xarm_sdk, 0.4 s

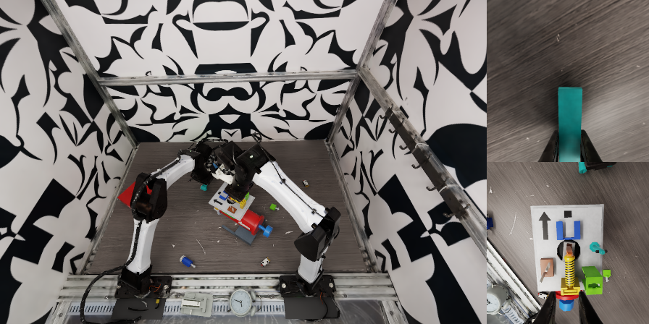R 252 -50 260, 16 22 -96, 84 -53 2, 20. L 458 112 26, 17 -8 -98, -45 -89 -1, 18. Camera -133 -87 921, 62 1 -78, 0 -100 -2
right.set_servo_cartesian([252.2, -49.6, 259.7, 178.7, -15.7, 58.0])
right.set_gripper_position(187)
left.set_servo_cartesian([457.8, 111.9, 25.8, -179.4, -10.8, -26.8])
left.set_gripper_position(167)

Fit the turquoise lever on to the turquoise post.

right.set_servo_cartesian([223.5, -0.6, 273.3, 153.1, -12.1, 82.8])
right.set_gripper_position(302)
left.set_servo_cartesian([411.6, 130.5, 93.9, -191.9, -0.8, -1.7])
left.set_gripper_position(0)
